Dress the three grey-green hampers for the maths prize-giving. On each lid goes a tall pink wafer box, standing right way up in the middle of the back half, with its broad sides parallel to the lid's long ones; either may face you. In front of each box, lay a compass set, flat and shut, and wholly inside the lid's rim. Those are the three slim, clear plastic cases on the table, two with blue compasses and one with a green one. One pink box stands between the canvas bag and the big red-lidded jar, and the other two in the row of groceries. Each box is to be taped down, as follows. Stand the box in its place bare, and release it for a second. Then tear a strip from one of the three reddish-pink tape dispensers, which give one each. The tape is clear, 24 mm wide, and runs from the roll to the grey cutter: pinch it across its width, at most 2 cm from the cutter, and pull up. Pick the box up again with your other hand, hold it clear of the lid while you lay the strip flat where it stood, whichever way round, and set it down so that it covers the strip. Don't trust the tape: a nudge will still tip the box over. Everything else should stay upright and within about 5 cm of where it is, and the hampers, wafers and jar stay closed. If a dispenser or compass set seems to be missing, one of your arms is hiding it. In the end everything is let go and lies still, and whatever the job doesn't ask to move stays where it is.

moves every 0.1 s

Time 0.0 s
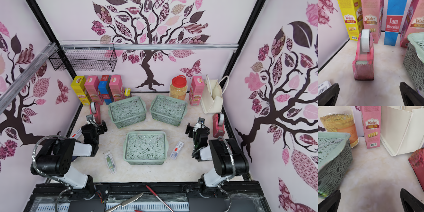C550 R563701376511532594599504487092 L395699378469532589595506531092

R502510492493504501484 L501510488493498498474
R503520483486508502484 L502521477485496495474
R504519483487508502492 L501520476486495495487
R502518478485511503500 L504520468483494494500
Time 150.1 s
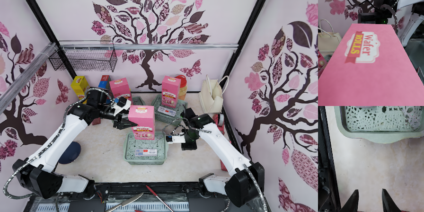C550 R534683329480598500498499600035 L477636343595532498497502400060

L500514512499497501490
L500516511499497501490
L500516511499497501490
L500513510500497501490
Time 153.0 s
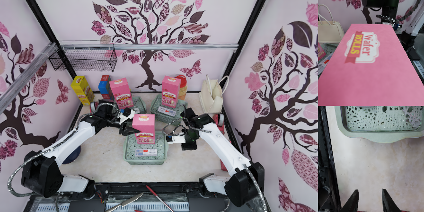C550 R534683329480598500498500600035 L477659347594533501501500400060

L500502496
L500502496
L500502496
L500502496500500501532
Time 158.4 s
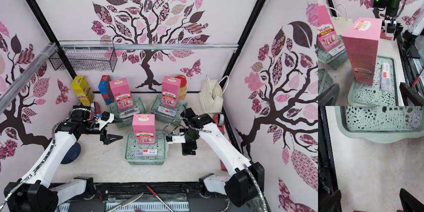C550 R534683329480598500498499600090 L456654340593533517518500402091

hold
hold
hold
hold
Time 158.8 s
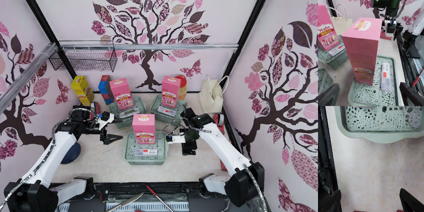C550 R534683329480598500498499600090 L456654340593533517518500402091

done
